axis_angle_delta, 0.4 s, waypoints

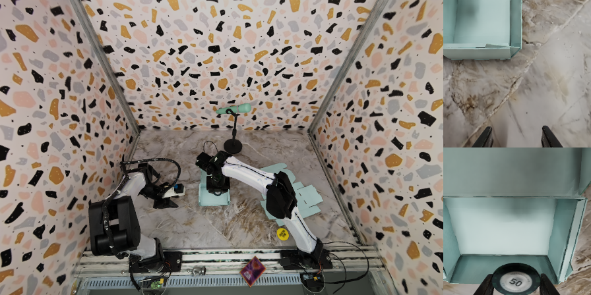R 269 57 81, 0 1 -100, 3 -100 -1, 40. L 220 248 84, 1 -60 -80, -100 -3 2, 41. Camera -129 63 868, 65 -3 -76, -2 -100 2

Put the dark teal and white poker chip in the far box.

right position: 0.4 -0.1 -5.0; rotation: 0.16 -0.41 0.90 0.8; gripper: 3.8
left position: 0.0 0.0 0.0; rotation: -0.99 -0.08 0.09 0.1; gripper: 4.0
